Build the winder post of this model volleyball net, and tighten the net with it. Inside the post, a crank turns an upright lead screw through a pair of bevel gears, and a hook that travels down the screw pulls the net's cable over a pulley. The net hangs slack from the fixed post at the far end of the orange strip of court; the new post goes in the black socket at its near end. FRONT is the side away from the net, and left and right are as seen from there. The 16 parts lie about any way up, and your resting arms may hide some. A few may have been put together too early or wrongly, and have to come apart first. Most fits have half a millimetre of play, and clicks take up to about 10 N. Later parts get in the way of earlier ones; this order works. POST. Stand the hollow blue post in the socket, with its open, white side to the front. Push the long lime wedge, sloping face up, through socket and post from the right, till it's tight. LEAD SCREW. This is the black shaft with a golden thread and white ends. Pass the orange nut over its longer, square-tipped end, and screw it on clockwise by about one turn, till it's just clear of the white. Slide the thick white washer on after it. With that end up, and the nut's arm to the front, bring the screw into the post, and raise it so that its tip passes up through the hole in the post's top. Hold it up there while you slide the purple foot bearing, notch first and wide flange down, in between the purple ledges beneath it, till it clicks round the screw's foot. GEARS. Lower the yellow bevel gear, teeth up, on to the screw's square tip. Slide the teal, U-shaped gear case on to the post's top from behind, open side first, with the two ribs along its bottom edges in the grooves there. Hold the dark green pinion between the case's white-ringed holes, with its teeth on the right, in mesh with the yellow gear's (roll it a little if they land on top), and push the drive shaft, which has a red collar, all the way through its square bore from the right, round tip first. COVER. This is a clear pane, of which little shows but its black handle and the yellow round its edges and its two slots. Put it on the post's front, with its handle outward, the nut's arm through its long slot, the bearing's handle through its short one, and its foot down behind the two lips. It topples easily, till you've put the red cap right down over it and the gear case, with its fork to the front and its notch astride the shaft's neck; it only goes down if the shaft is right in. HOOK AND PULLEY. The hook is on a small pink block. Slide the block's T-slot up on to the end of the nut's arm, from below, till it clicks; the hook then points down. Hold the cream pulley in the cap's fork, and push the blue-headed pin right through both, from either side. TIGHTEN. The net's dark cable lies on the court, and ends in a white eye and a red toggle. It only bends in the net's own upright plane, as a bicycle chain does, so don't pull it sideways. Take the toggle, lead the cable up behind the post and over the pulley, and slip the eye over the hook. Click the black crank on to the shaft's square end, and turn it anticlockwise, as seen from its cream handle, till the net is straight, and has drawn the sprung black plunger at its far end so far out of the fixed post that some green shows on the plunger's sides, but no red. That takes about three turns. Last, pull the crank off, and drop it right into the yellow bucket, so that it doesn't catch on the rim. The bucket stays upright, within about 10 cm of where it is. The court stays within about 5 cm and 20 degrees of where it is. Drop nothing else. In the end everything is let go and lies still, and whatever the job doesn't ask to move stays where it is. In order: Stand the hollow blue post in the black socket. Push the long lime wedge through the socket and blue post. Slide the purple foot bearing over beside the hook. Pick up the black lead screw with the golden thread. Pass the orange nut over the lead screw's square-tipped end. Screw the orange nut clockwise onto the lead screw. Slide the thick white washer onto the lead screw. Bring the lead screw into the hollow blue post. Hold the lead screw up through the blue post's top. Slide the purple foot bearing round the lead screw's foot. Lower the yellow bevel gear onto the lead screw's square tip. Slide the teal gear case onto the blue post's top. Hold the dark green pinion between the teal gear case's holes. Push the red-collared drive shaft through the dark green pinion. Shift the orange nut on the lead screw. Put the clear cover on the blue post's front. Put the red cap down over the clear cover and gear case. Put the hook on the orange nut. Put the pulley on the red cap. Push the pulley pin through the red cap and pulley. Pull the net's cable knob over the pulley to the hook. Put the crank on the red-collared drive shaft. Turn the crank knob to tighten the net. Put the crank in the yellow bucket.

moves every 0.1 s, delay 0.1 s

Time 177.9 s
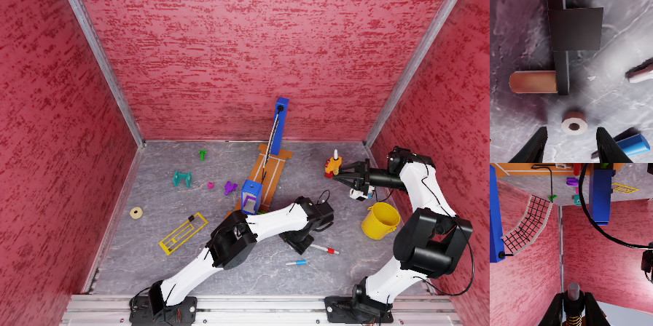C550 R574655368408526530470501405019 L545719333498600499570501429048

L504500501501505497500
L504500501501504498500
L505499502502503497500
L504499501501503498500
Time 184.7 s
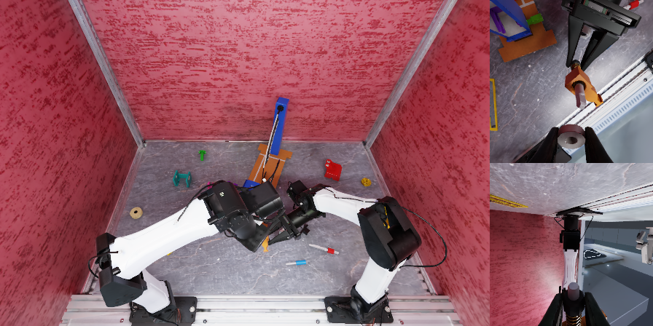C550 R517687325417526450553506415019 L507661316523596514576491435024

R491509492497498497490 L502503506
R491508493498498497490 L501502506
R491508494498499497490 L501501505
R492508494498499497490 L501500504
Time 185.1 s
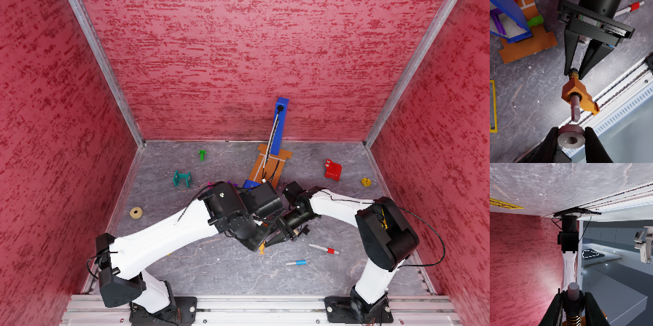C550 R514688323419526448555504416019 L507662317524596516576492436024

R495507495498499498490 L501500502
R498507496
R499507496
R499506496
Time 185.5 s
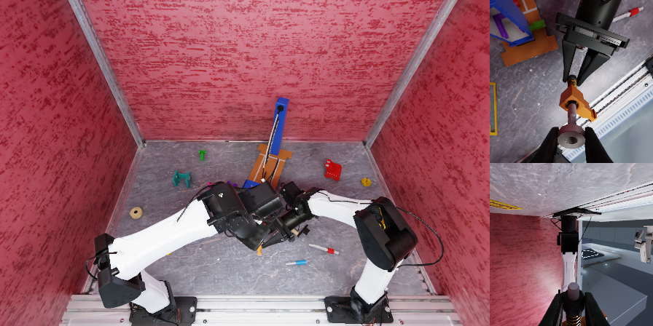C550 R513689323419526448555503417019 L508662318525595517576492436024

R499505496
R499505496
R500505496
R500504497
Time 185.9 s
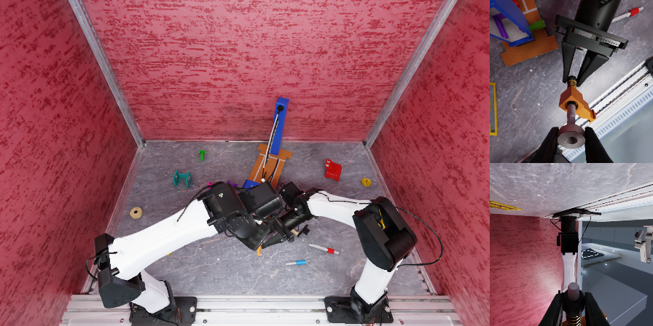C550 R513689323419526447555503417019 L508662318525595517576492436024

R501502499
R500502499
hold
hold
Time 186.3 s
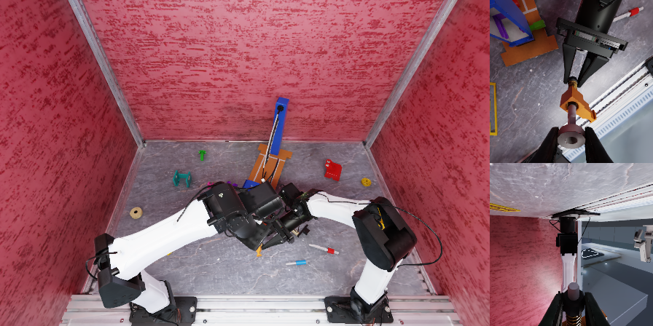C550 R513690322419526447555502417019 L508662318525595517576492436024

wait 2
L500501500499500500490
L501502499498501500490
L501502499
L501502499
L501502498
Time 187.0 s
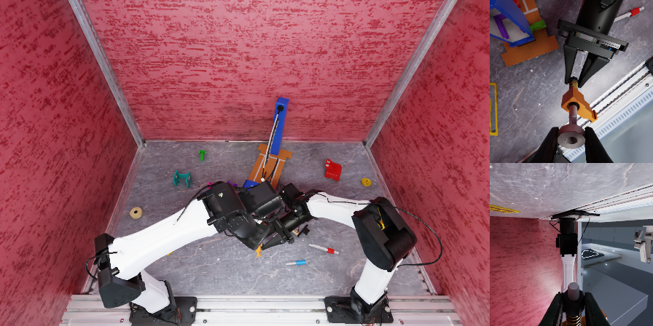C550 R513690322420527447555501417019 L507662318525595517576492435024

L501502498
L502501498
hold
hold
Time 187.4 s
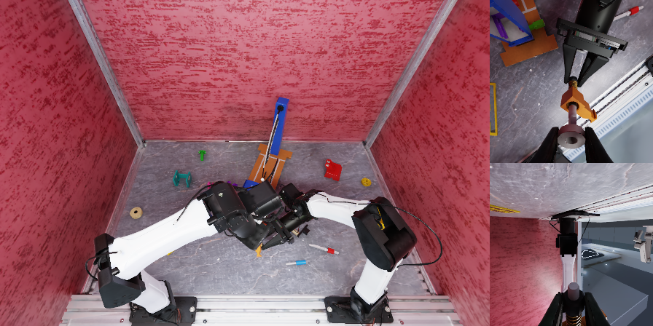C550 R513690322420527447555501417019 L507662318525595516576491435024

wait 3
L501502500
L501503499
L501503499
L501503499
L501503499
L501503499
L502502499
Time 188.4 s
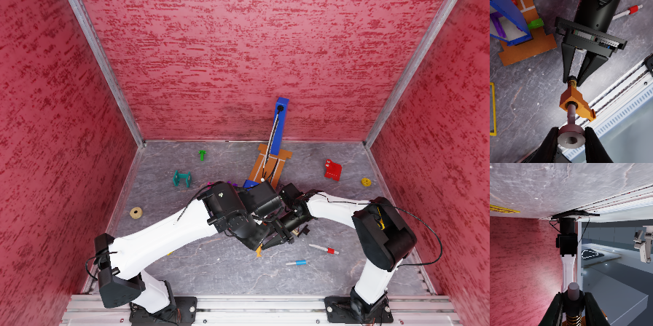C550 R513690322420527447555501417019 L507662318525596516576491435024

L502501499
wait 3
L502502501
L502505501
L502507501
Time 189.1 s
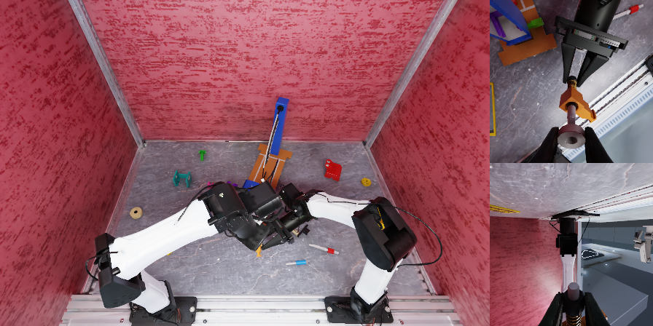C550 R513690322420527447555501417019 L508663318525596516576491435024

L502507501
L503508503
L503509504
L503508504
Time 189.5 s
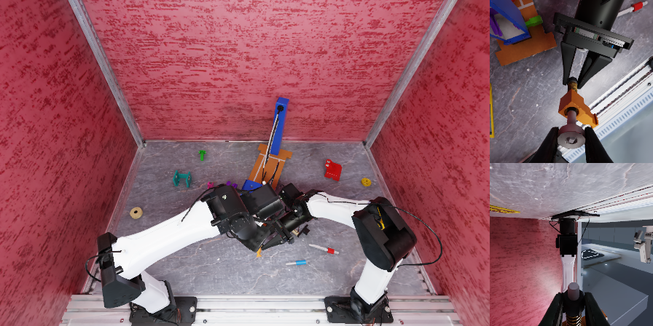C550 R513690322420527447555501417019 L508666318524596515576491435024

L503506503
L503506502
L503506502
L503506502
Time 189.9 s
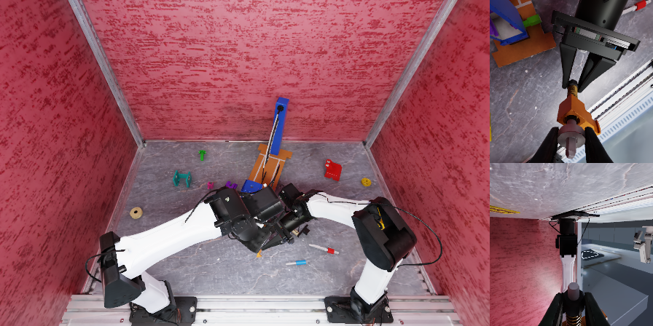C550 R513691322420527447555501417019 L509670319524596515576492435024

L503505502
L502503502
L502500501
hold
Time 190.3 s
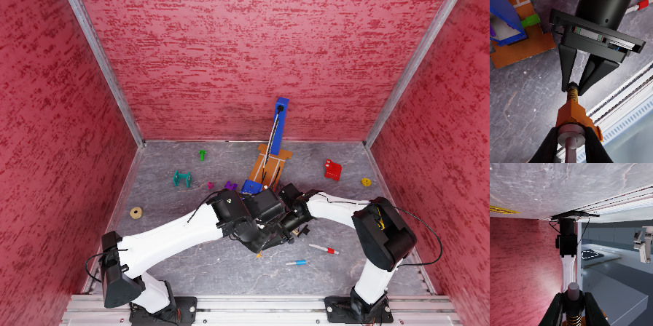C550 R513691322420527447555501417019 L509671319524596515576492435024

L501499501
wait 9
L501499500500500500514
L501500499500501500512
L501500499500501500511
L499501498
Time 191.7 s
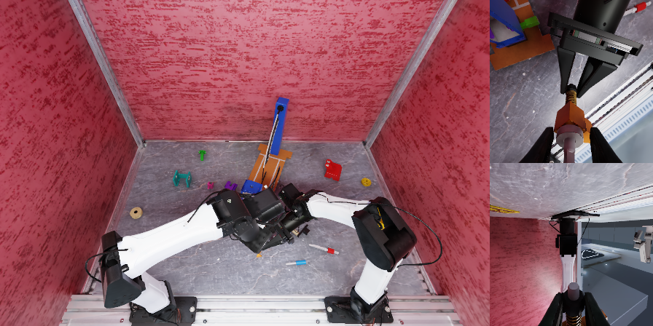C550 R513690322420527447555501417019 L510671319526595516576490435035

L497497497
L495493496
L492484495
L489475493
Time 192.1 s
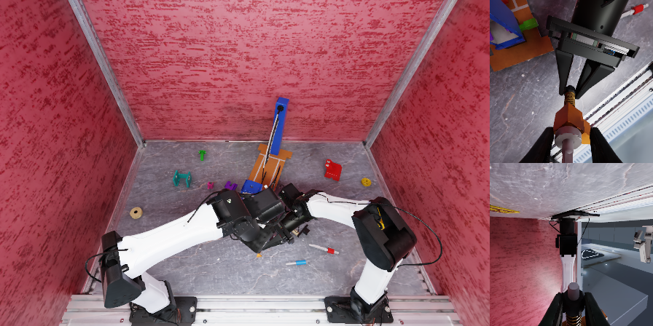C550 R513690322420527447555501417019 L510670319526595516576490435035

L488471492
L486473491499500504500
L486484491499500505500
L488493493498500506500
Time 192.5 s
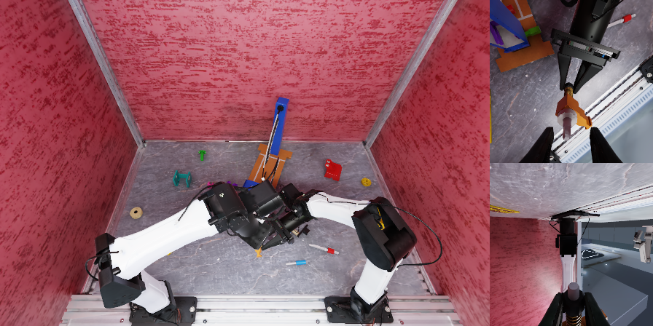C550 R513690322420527447555501417019 L510660319529594517575489435035

L489501494498500506500
L492501495498500505500
L494500496499500504500
L494500497499500504500
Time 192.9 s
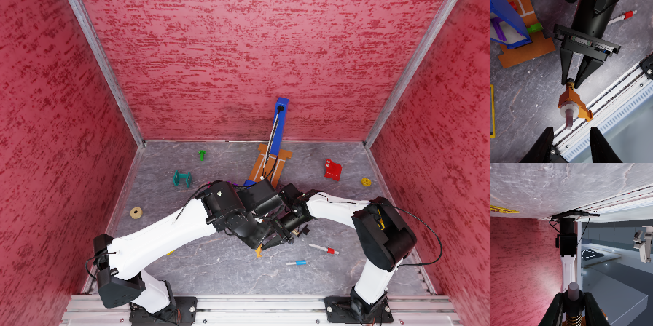C550 R513690322420527447555501417019 L508661318527595516575490435035

L496500498499500503500
L497500498
L498501499
hold
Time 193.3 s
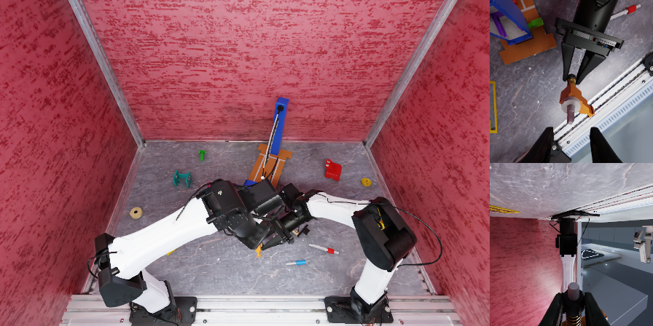C550 R513690322420527447555501417019 L507660317525596515575491435035

hold
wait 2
R508501514500505498490 L502501505505496496500
R516503527499509496490 L504503509509492492500
R516503527499510496490 L504504509510492491500
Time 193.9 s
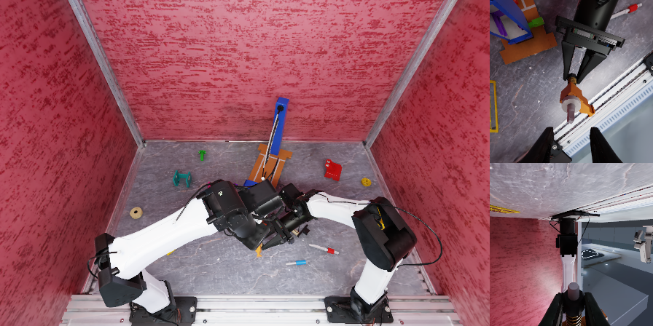C550 R514690323419527448554501416019 L507661317524596516576492436035

R516502532498511495490 L505500511511491488500
R515503532496511493490 L508496514513490486500
R515502537496512492490 L509497515513489486500
R517502542495514491490 L510498516513489485500
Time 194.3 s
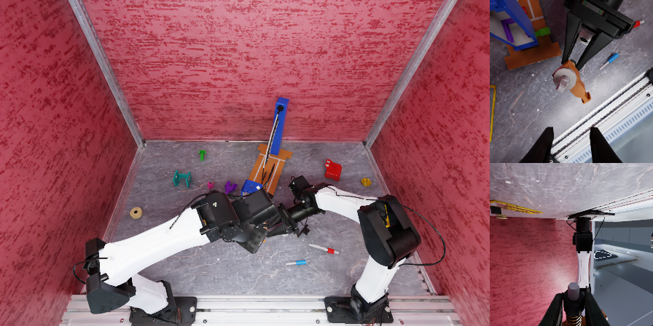C550 R518688334413527459543501410019 L507664319529592526579492440035

R518505542493515490490 L510497516514488484500
R516505539492514490490 L509497516514488484500
R514506536492513490490 L510495518515487483500
R512506533493512491490 L511495520517485481500
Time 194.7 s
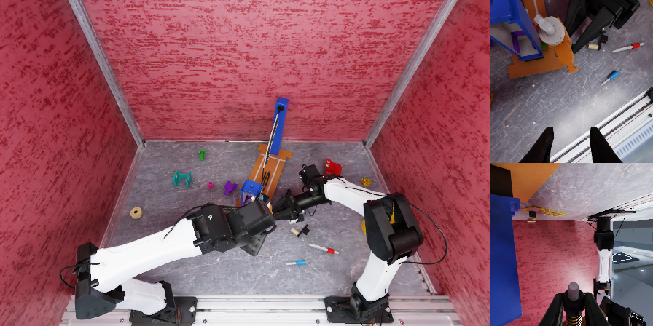C550 R523685347409530471529497404019 L509666321535585539584491446035

R508509522494508492490 L512495522518484479500
R505510514496505494490 L512495522519484478500
R502512507497503495490 L512492523520483477500
R502511505498502495490 L512490523521483476500
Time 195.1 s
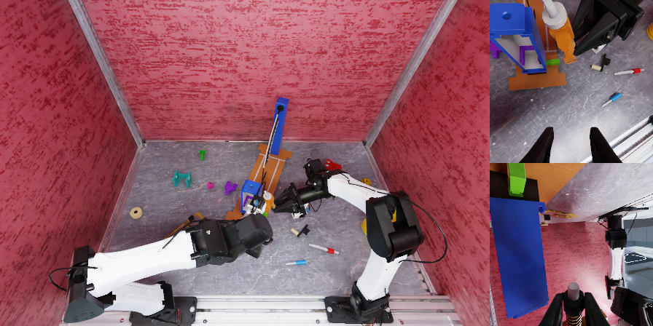C550 R525684353408533477522492403019 L511670325539574555588488454035

R502511505499501496490 L511488523521483475500
R502511504499501496490 L510487523520482475500
R502509504499501497490 L509485523520482474500
R502506503 L508485522520483474500
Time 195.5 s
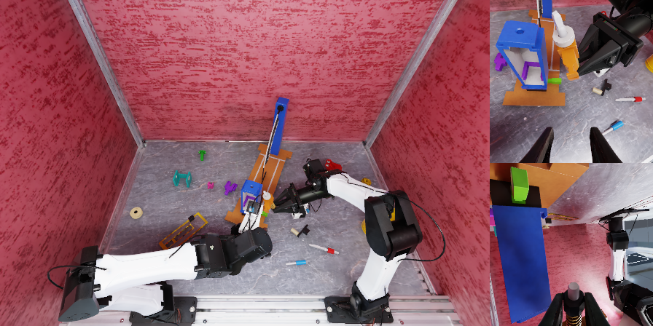C550 R525686354409534477521491403019 L513673330541556572591482462035

R501502502 L507488521520483475500
L507491520520483476500
L507490521518484477500
L505488521516486479500
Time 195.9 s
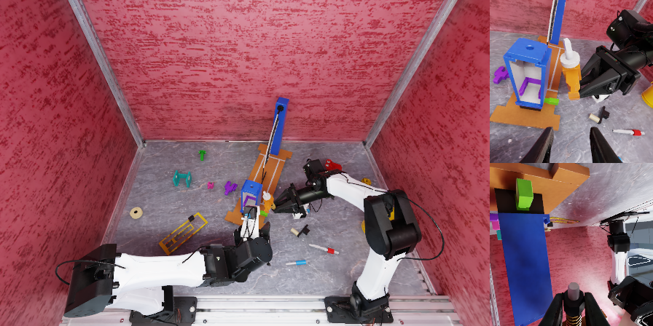C550 R526687354409536478520490403019 L516675335537534587592471472035

L503485520514488481500
L500485515512491485500
L498488513508494489500
L497490513506496493500
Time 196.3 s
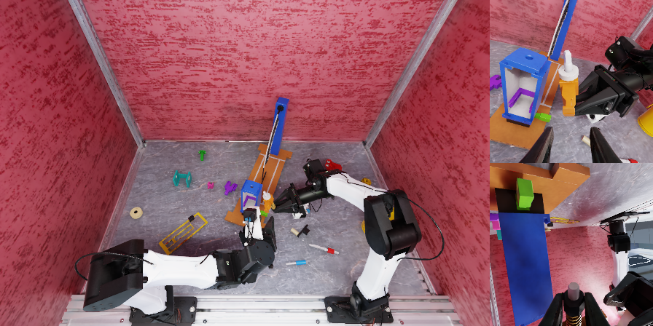C550 R526687354409536478520490403019 L519674339534521592590463475035

L497493513504497495500
L498498512503498497500
L500499511
L500499508
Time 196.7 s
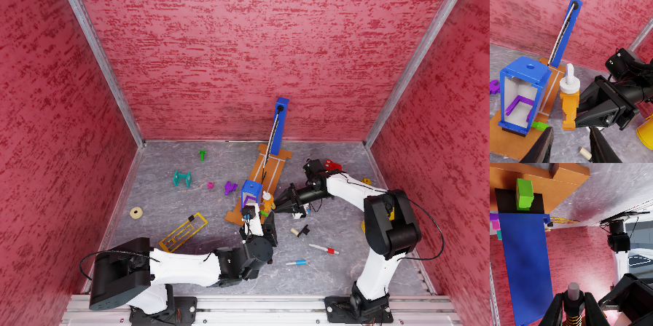C550 R526687354409536478520490403019 L519673342532517593589460477035

L500498505
L501497503
L501497503
L500497503
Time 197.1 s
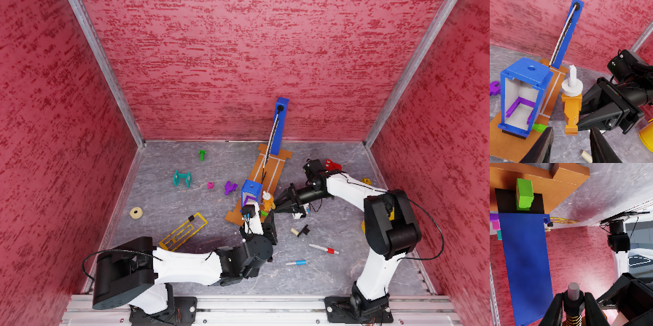C550 R526687354409536478520490403019 L519673343531516594589460477035

L500498503
L500498502
hold
hold
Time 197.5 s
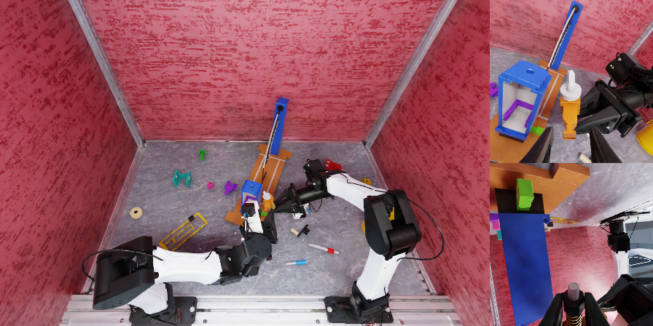C550 R526687354409536478520490403019 L519672344532515594588459476035

L499503500
L498503500
L499503500
hold
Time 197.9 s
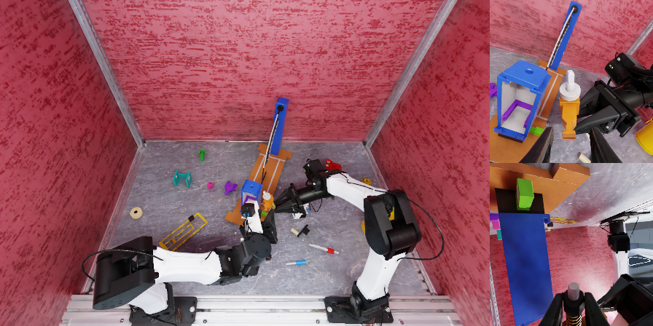C550 R526687354409536478520490403019 L519672344533515593588459476035

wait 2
L500502503
L501502506
L502502508
L504501508
L504498505
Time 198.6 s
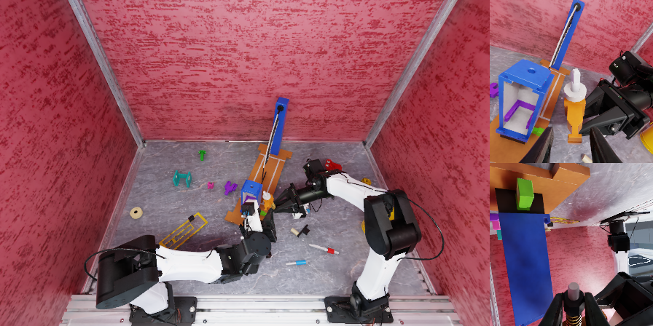C550 R526687355409536478520490403019 L518674346531516594589460477035

L505496506
L506494507
L506494506
L507493507
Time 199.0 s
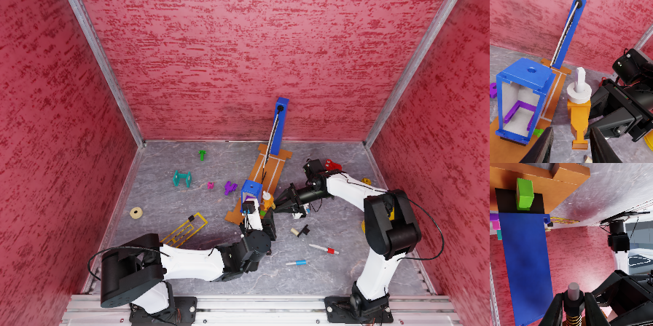C550 R526687355409536478520490403019 L518676348531517594589461477035

L508490507502500497500
L507489507502500496500
L507489505502500496500
L506488503501500496500
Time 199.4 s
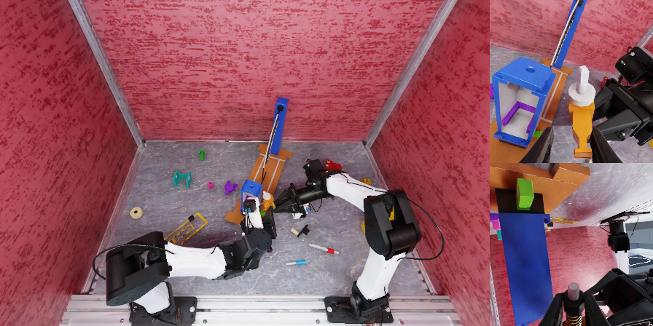C550 R526687355409536478520490403019 L519677349531517594589462477035

L506488502501500497500
L505488502501501497500
L505490501
L503493501
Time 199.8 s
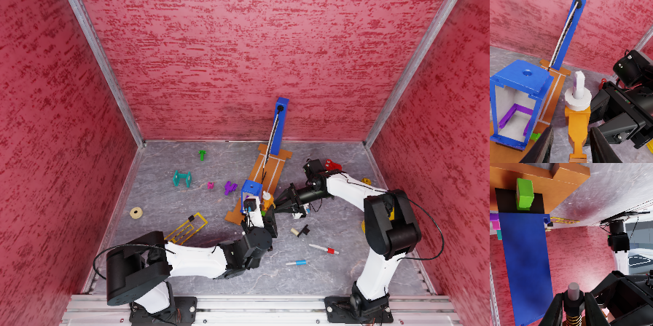C550 R526687354409536478520490403019 L520675350532516594589460477035

L502494500
L501496500
L500498500
hold
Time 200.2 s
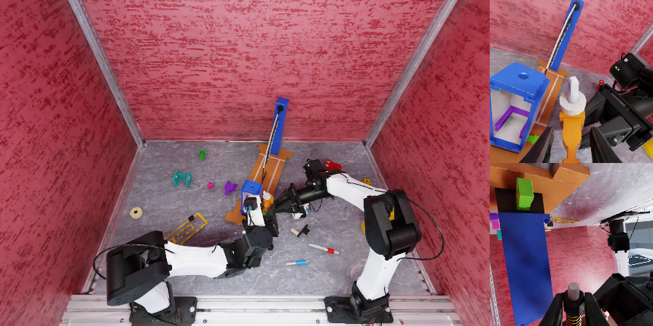C550 R526687354409536478520490403019 L520674350532515594588459476035

L500499500500500500465
L499499500500499500465
L499499500500499500484
L500499500500500500486
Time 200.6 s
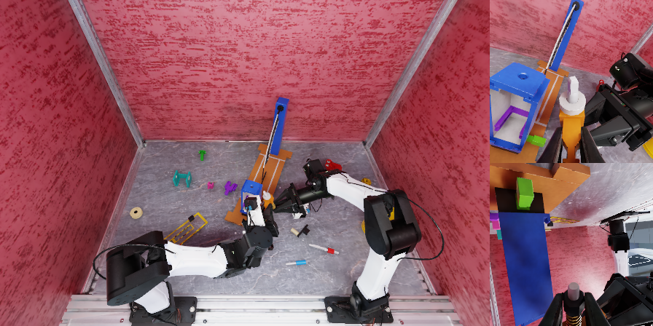C550 R526687355409536478520490403019 L521674350532515593588459476015

L499499500500500500486
L500499500500500500486
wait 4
R500500500500500500514
R500500500500500500512
R500500500500500500510
hold
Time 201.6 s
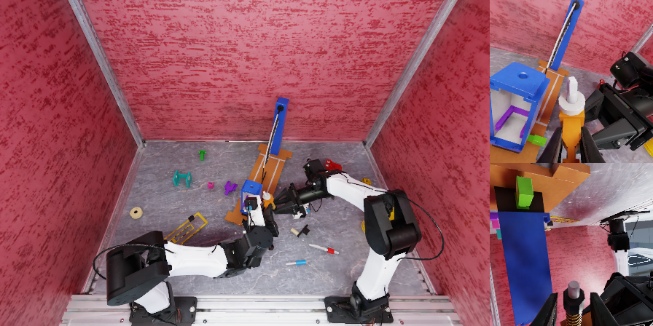C550 R526687354409535478520490403030 L521674350532516593589460476015

L500498500
L500498500
R506498501 L500498500
R511496502 L500498500
R512496502 L500498500
R513498501
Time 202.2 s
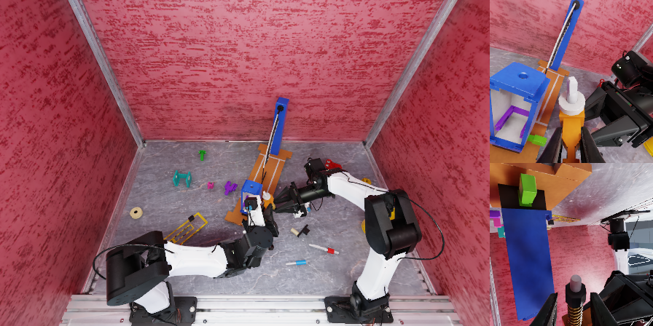C550 R527686356409535478520491402030 L520674350532516593589460476015

R512499498
R511499497
R511498497
R511498497
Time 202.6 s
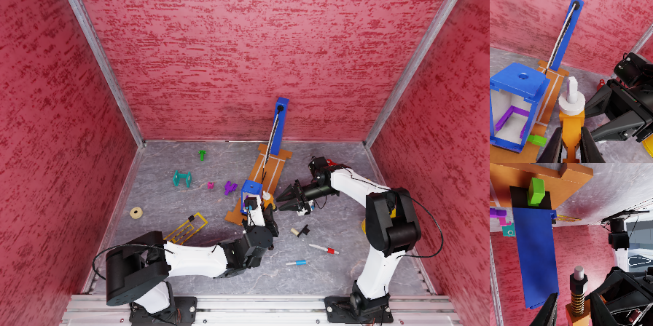C550 R530685357409535479519492402030 L520674350532516593589460476015

R511498497
R510498497
R507499496
R504500495
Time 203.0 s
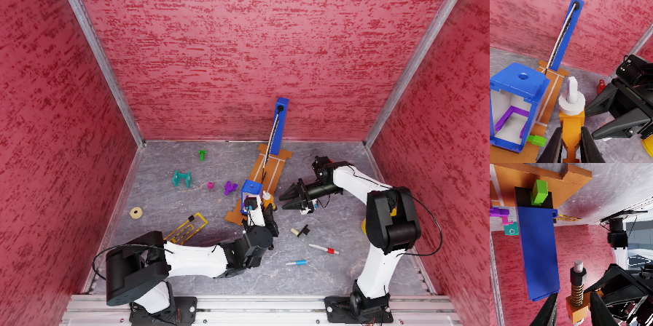C550 R533684357409535479520492402030 L520674350532515593588460476015

R502501495
R502501496
R502502497
R502501497
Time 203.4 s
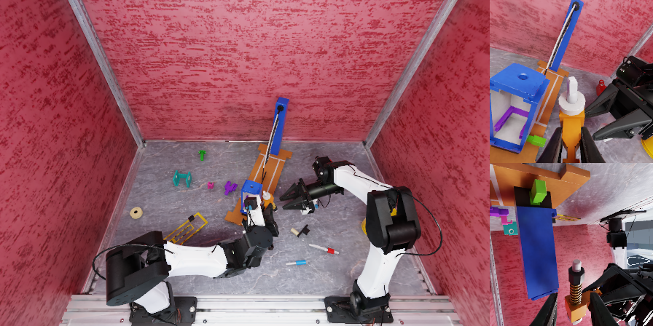C550 R533684357409535478520492402030 L521674350532515593588460476015

R502501497
R501501498
hold
hold
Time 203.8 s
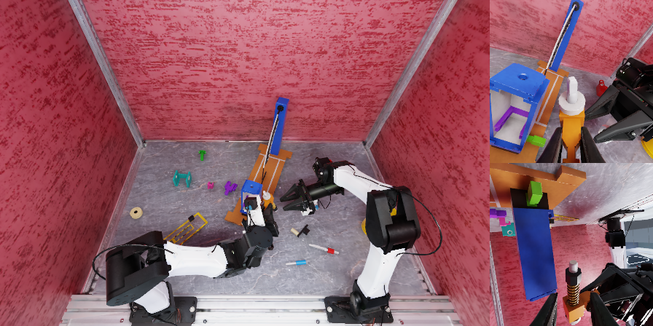C550 R534684356409535478520490403029 L521674350532515593588460476015

hold
R499499500507497499491 L490507496498502507490
R496498500514494498491 L481513491496504514490
R495497501521491498494 L470522488494506522490
R495496501525490497500 L465535487492508528490
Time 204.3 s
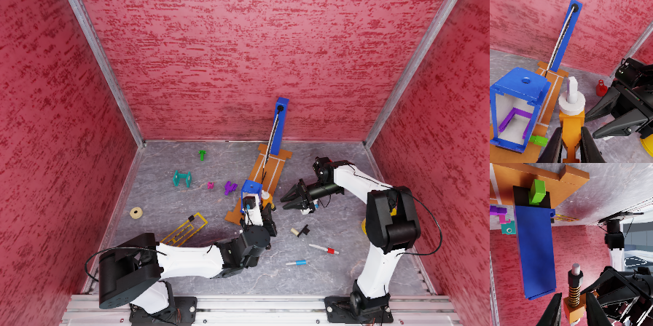C550 R534684357410536478522496403021 L518672349534516593589461475015

R495495501527489497500 L463548490491508532490
R495494500528489497500 L463556491490509534490
R496493501524492498500 L472549492491508528490
R496491502526491498500 L476546500491508526490
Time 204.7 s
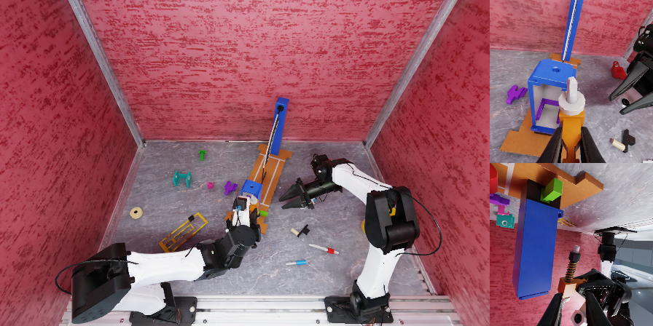C550 R533684357412542477531513406021 L507679347534529590594480471015

R495489503528491499500 L478543508492508525490
R494489504531489498500 L486536515493506520490
R493487505534489499500 L496528516495506515490
R493487506535489499500 L504522508496506511490
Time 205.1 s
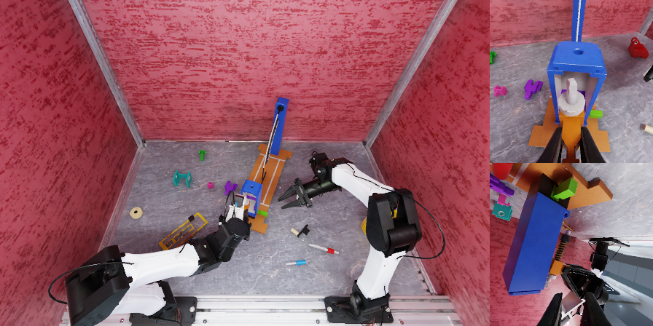C550 R532684357415547478539530413021 L500686352531539587595495468015

R494487507536489499500 L506514504497504507490
R494488506535489498500 L506505501499503503490
R494490506535488498500 L504504500
R494490506534488498500 L502507500
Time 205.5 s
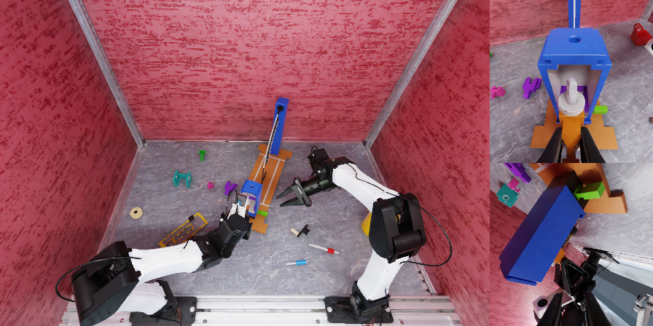C550 R530681358417553483547551428021 L501689353532543584593500464015

R495491506534489498500 L501507500
R495490507535489499500 L501506500
R495489507535489499500 L501503500
R494489507535489499500
